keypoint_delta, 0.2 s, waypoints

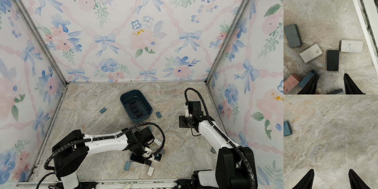R 266 811 446, 0 88 48, 100 0 0, 60. L 15 859 252, 31 95 -10, -36 2 -93, 42. Camera 907, 0 78 63, 100 0 0

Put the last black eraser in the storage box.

R500496498492498502501498506 L502501500502498499500500490
